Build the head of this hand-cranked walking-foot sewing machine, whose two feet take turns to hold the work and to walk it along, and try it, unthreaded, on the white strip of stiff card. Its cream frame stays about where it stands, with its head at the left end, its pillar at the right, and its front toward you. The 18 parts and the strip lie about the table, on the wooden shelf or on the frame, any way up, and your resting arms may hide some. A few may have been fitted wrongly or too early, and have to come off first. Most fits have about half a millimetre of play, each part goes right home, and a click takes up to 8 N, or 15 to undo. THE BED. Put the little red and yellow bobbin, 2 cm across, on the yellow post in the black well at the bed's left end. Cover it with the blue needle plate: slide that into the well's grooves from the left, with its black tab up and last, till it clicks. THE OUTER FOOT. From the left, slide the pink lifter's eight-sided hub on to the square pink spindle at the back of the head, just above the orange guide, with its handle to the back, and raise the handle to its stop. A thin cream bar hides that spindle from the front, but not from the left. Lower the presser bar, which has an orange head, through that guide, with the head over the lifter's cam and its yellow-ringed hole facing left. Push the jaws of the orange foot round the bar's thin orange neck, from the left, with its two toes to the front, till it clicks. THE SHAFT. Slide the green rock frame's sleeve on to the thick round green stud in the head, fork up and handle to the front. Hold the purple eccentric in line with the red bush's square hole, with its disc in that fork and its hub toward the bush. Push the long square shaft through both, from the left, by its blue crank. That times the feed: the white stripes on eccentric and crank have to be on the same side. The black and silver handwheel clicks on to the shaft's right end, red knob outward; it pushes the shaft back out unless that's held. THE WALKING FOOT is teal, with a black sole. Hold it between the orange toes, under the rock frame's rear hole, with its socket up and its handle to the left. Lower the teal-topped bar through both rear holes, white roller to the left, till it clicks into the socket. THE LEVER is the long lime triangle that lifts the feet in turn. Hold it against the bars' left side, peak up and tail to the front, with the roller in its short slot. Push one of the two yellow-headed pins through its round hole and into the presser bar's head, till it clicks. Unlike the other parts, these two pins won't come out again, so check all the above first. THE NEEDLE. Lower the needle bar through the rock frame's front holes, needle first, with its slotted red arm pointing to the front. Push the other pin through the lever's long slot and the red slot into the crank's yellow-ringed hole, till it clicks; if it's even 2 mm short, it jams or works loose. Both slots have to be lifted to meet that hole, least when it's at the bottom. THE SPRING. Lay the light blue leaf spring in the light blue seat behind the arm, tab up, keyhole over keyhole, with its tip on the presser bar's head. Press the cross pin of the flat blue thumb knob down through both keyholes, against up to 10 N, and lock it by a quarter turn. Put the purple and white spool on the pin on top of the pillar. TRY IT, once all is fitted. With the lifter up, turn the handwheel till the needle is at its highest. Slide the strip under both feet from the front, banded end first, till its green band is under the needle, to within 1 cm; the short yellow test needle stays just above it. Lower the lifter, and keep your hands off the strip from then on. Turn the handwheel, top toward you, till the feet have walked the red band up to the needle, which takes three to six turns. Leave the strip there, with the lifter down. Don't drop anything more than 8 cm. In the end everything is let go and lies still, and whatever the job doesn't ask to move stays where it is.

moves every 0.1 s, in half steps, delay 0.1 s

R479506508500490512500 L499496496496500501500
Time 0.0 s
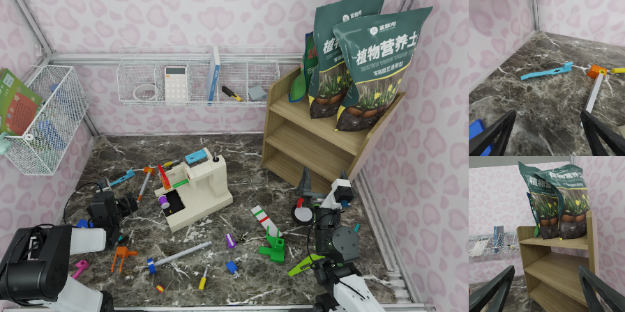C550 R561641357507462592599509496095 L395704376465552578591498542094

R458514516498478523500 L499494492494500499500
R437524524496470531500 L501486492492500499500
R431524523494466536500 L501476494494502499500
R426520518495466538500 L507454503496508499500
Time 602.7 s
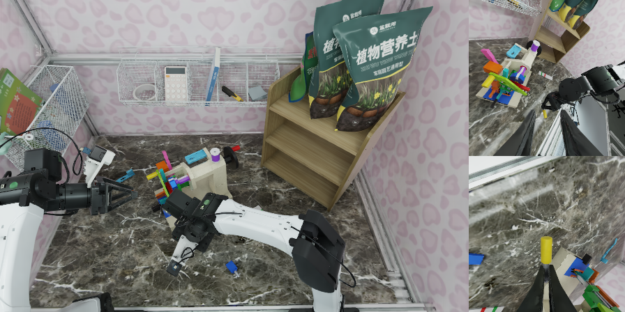C550 R464694329464593503414466537007 L441637339581547536558447439035

R465378561528522544494
R465368563529524546494
R470376560526522542494
R470366560527522546494
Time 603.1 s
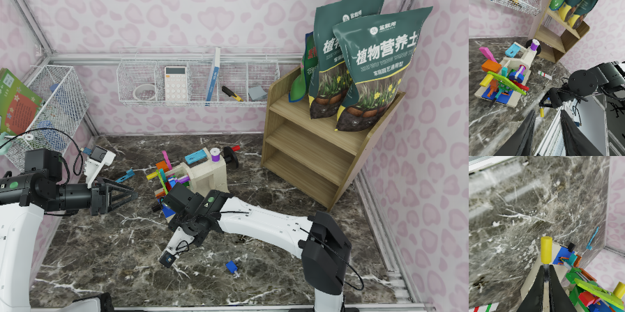C550 R460686334454588513422453541007 L442637339581547535558446439035

R473360562527524548494
R478368557527522546494
R478358557527524548494
R480352557527524550494
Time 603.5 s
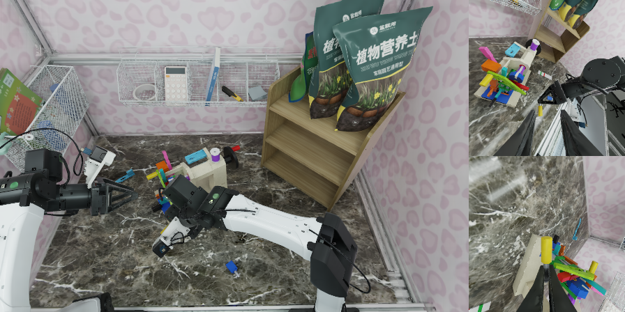C550 R457676339445581522431442543007 L442637339581547535558446439035

R482358554525522546494
R487360549525520546494
R490366547522518545494
R495372542522518541494
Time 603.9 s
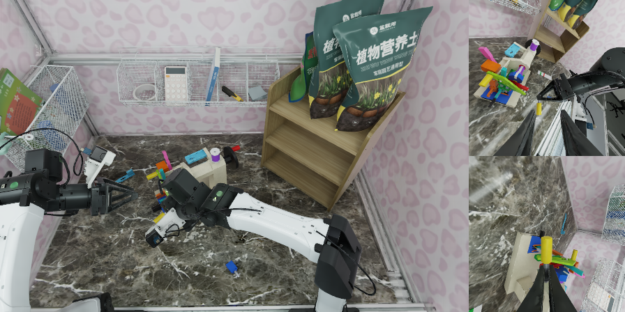C550 R454667343438573530441432544007 L442637339581547535558446439035

R497376539519516539494
R498384535519514535494
R500386533518512533494
R501388530518512533494
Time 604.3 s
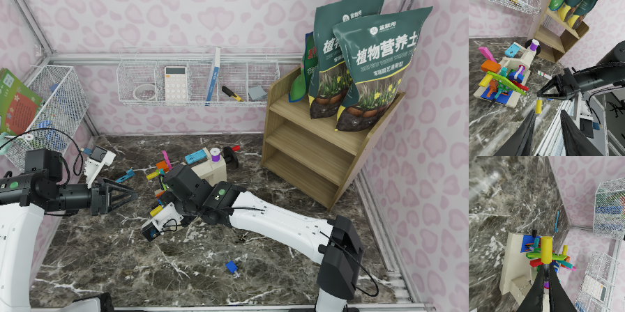C550 R453662345435568534448428545007 L442637339581547535558446439035

R503388530518512533494
R505390528518512533494
R505388528518512533494
R505392528518510531494
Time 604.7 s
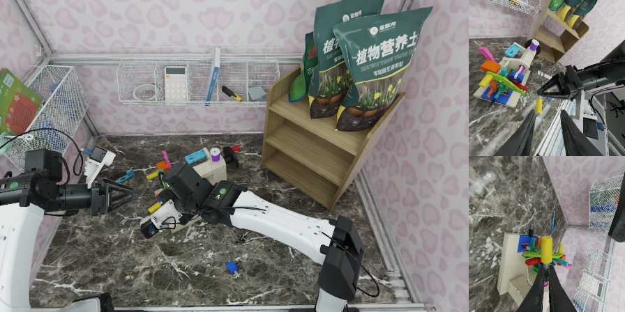C550 R452660346434566536451425545007 L442637339581547535558446439035

R507398525518510529494
R507402525517508527494
R506406523517508527494
R506406523517508527494
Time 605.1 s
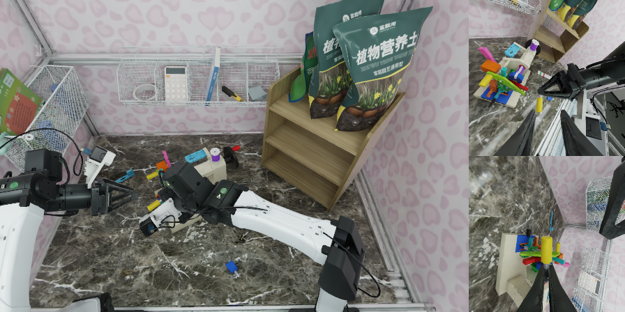C550 R452658346433564537452424545007 L442637339581547535558446439035

R508406523517508527494
R506416519515506524494
R501440514511504518494
R495472507506502509494
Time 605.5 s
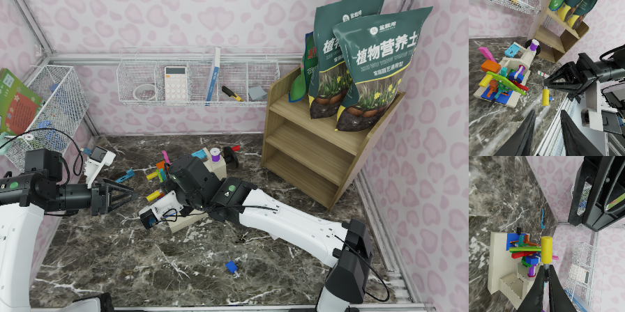C550 R454649348429557542459419542007 L442637339581547535558446439035

R494502503
R496512501
R498514500
R498514500
R498514498
R498514500
R498512500
R498512500
R498512500
R498510500
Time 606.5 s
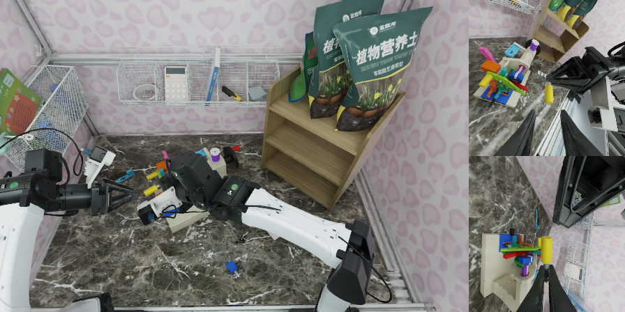C550 R453645349427552544464416540007 L442637339581547535558446439035

R500508500
R500504498
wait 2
L510504519504498501500
L519506535508496501500
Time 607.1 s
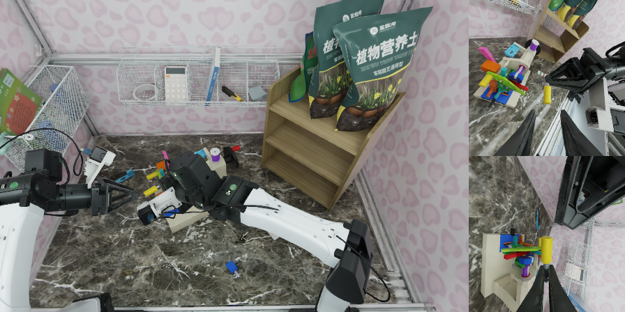C550 R453645350427552544464416540007 L442637339581547535558446439035

L517504536509494502500
L515506536507492503500
L514508532505490503500
L515512528503492504500
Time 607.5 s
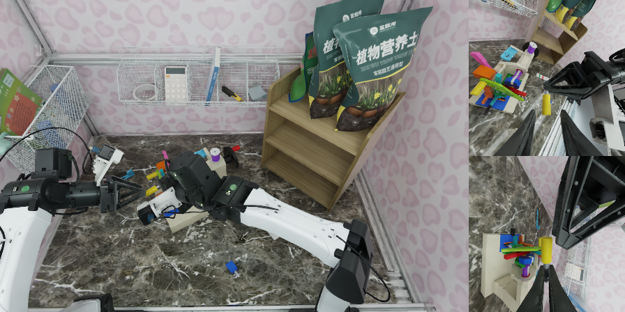C550 R453645350427553544464416540007 L446638341582545535556445438035

L507508525503492506500
L502506522503492506500
L503510516503494506500
L506514509501496506500
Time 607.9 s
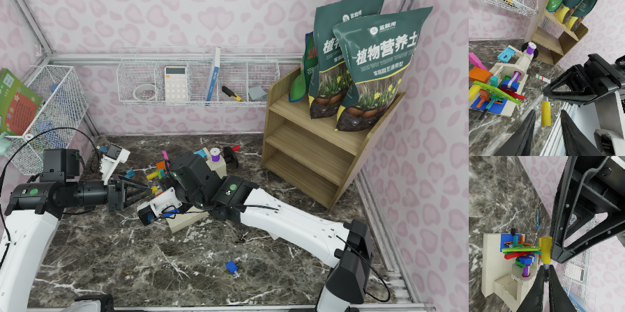C550 R453646349427553544463416540007 L449639342583544535556445438035

L505514507501496506500
L506512509501496506500
L502510510501496506500
L498506513503496506500
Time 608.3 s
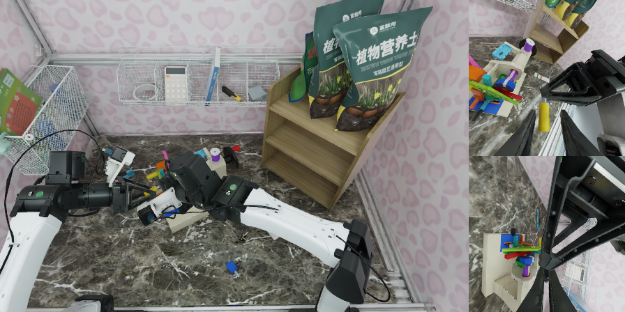C550 R453646349427553544463416540007 L451641342583545533555443439035

L494504513503494506500
L494504513503494506500
L494506513503494506500
L494506511503494506500
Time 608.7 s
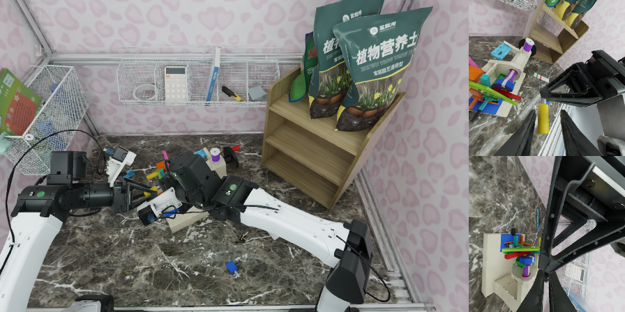C550 R453646349427553544463416540007 L452641342583545533555443439035

L494504509503496506500
L495502507
L499500504
hold
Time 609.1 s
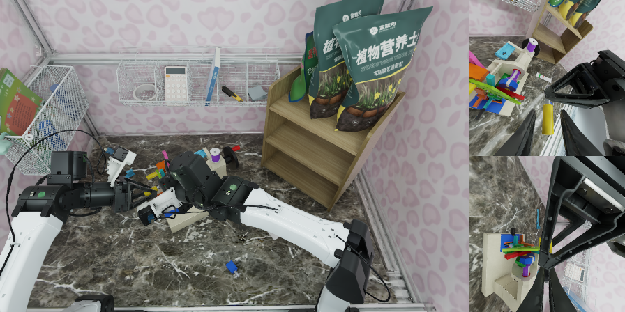C550 R453646349427553544463416540007 L451642343581547535557445440035

hold
hold
hold
L500498500502500500465
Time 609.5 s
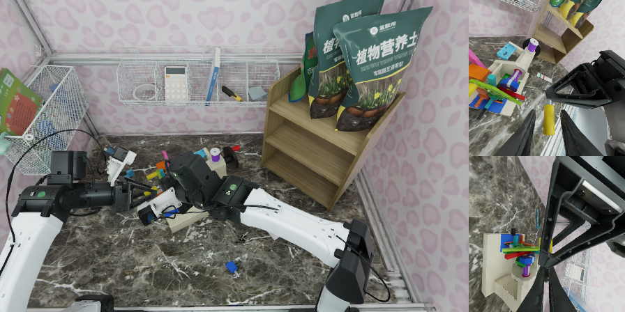C550 R453646349427553544463416540007 L451642343581547535558445440035

L500496500502500500465
L500498500500500500487
L498498500500500500488
L498498500500500500488
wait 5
R500500500500500500528
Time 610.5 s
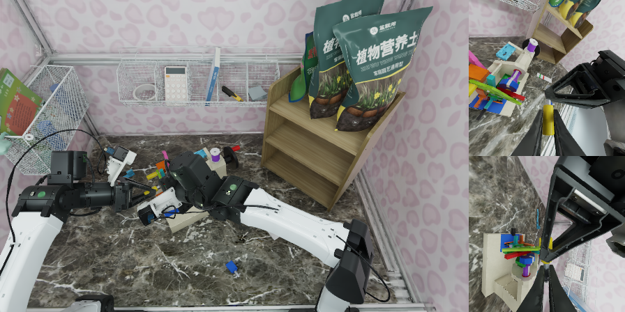C550 R453646349427553544463416540007 L451642343581547535558445439013

R500500500500500500528
R500500500500500500520
hold
hold
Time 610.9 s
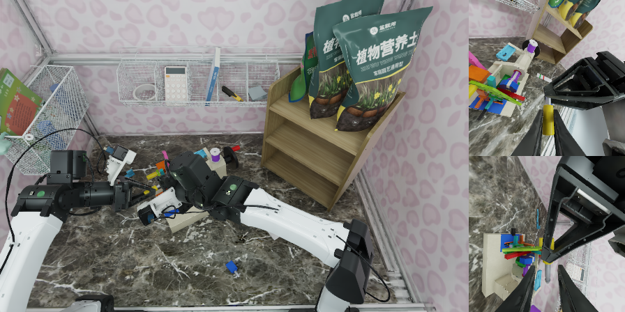C550 R453646349427553544463416540034 L451641343581547535558445439013

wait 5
R517490491 L489516504513504506490
R533482480498502500500 L477530510527508511490
R544474474493510507500 L464552517536512518490
R551466470490520514500 L459564520543514523490
R538476475488526523500 L458570524543514525490
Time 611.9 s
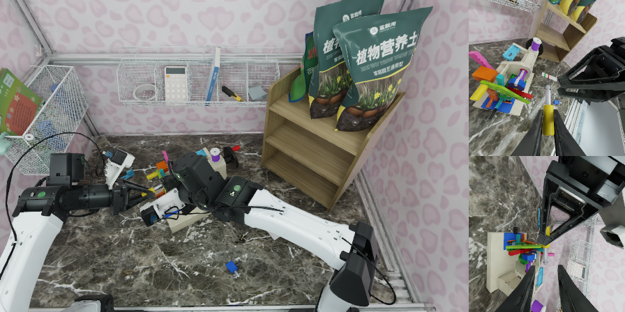C550 R455646349428554544464417542034 L448645344580548537559453434013

R521494482484530525500 L458572526541514525490
R509506492486524521500 L467554522532512519490
R500508500486528525500 L466554525530510519490
R498506500485532531500 L462556525530508519490
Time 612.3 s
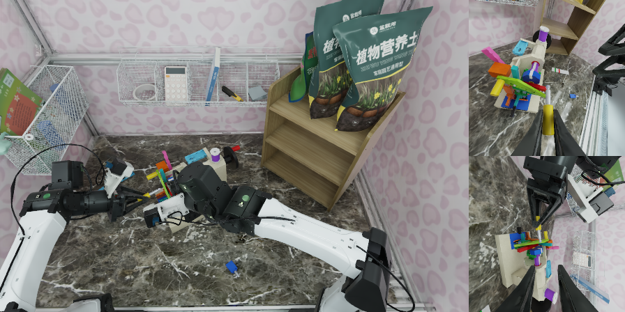C550 R460645345430552549475418552034 L442656346576550541559471425013

R496512499482534536500 L460562524528508517490
R497510496483536540500 L460560524526508518490
R498502500483536542500 L469550522525508516490
R500498498484538544500 L475542519525508514490
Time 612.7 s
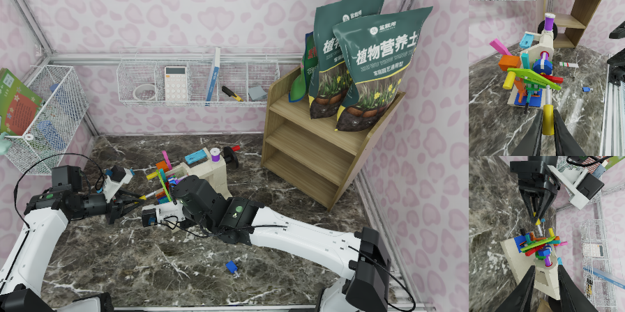C550 R460653345434550556494422563034 L436665350573552544558486420013

R500494498484536546500 L483538517521506512490
R500498498484536548500 L485534519518506511490
R502502498484536548500 L500528522514504508490
R502500498484536548500 L511524524509500506490
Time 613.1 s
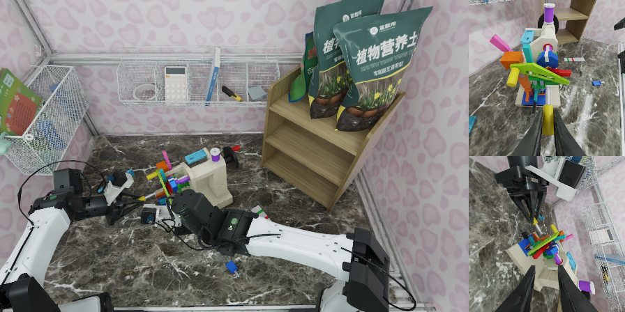C550 R460659344437546563517429569034 L434670352572551546555497417013

R501500496485536550500 L524520518503500504490
R502502498487536549500 L533516512498500500490
R501508496487534549500 L520512509
R501512496487534549500 L507512505494496499490
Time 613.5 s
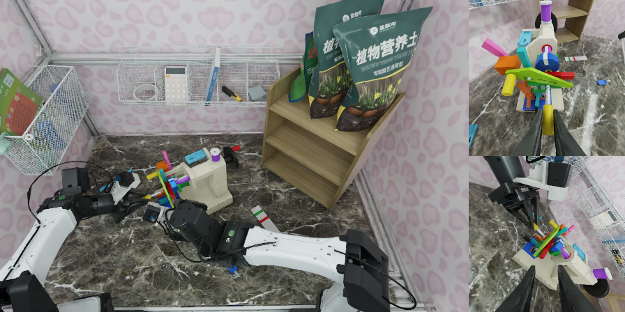C550 R460662342439541568537439570034 L438672354573551546553502415013

R499514496485534550500 L499512504494494499490
R499518496484532548500 L498512502494496499490
R501520496486532547500 L498512502496496499490
R505520493486532547500 L498512500
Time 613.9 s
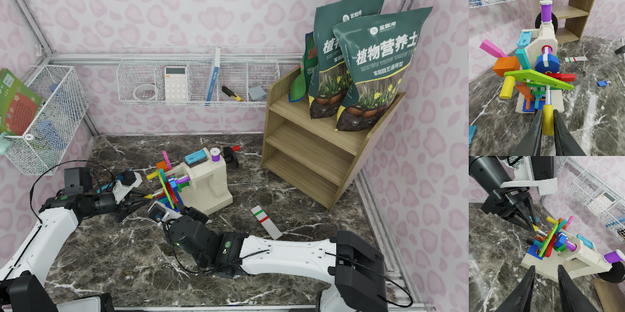C550 R460666341444534575561455566034 L439672354573551546553501415013

R505522493487532549500 L500510500
R507520493487530551500 L500508498
R507520493489530551500
R506520491488528547500
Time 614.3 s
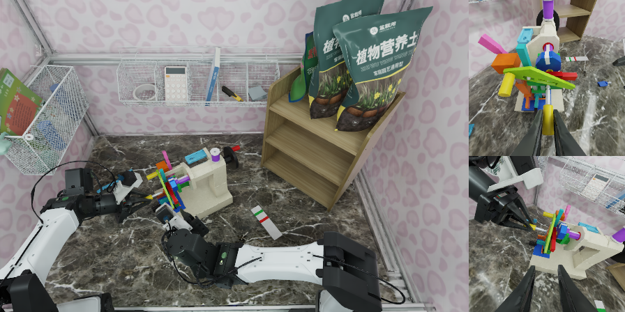C550 R460672339448529581577474559034 L439673354572552546554500416013

R505510493493522538500
R505508495495516529500
R507508495498512521500
R505514493497510515500
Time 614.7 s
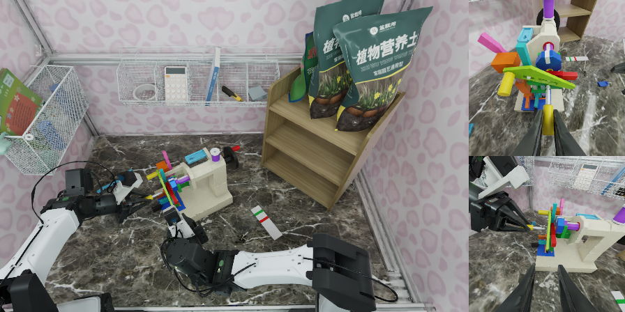C550 R460674338452524584585489552034 L439674354572552546554499416013

R504518489496508511500
R504522489498506511500
R504520491498506509500
R505516493499504506500
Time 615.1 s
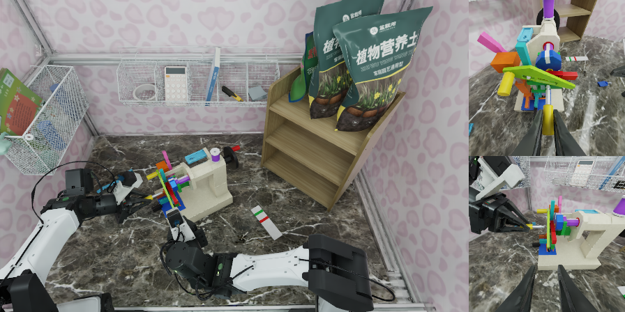C550 R460676337453524585587495549034 L439674354572552546554499416013

R503508495
R503504495
R505504495
R505506495
